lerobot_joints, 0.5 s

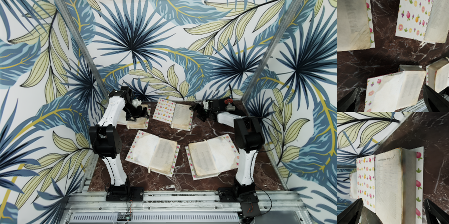R joints 11 118 77 3 -29 49, 516 -120 93, 57 60 -56, -12 -61 -78, 92. L joints -1 109 106 -77 22 -1, 393 239 183, 12 -38 -92, -6 -92 38, 92. Camera -140 45 879, 64 3 -77, 1 -100 -3
{"right_j1.pos": 11.0, "right_j2.pos": 117.7, "right_j3.pos": 76.9, "right_j4.pos": 2.5, "right_j5.pos": -28.6, "right_j6.pos": 48.9, "right_grip.pos": 99, "left_j1.pos": -0.6, "left_j2.pos": 109.1, "left_j3.pos": 105.8, "left_j4.pos": -77.3, "left_j5.pos": 22.4, "left_j6.pos": -0.7, "left_grip.pos": 99}

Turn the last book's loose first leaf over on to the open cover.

{"right_j1.pos": 12.1, "right_j2.pos": 121.3, "right_j3.pos": 79.0, "right_j4.pos": 5.5, "right_j5.pos": -30.7, "right_j6.pos": 52.3, "right_grip.pos": 100, "left_j1.pos": -0.6, "left_j2.pos": 109.1, "left_j3.pos": 105.8, "left_j4.pos": -77.1, "left_j5.pos": 22.4, "left_j6.pos": -0.7, "left_grip.pos": 100}
